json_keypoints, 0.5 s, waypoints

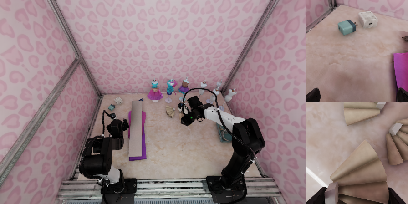R 387 -136 84, 31 24 -92, 66 -75 3, 71. L 385 358 74, 84 26 -47, 34 -94 8, 93. Camera -105 90 878, 64 1 -77, -2 -100 -2
{"right": {"points": [348.9, -164.6, 194.7, 356.6, -101.8, 83.1, 416.7, -169.4, 85.9]}, "left": {"points": [283.9, 326.3, 129.7, 404.4, 305.0, 78.2, 366.2, 411.2, 69.4]}}

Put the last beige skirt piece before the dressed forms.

{"right": {"points": [422.5, -167.6, 186.4, 464.7, -112.2, 79.1, 486.4, -198.3, 79.8]}, "left": {"points": [283.9, 326.3, 129.6, 404.3, 305.0, 78.1, 366.2, 411.2, 69.5]}}
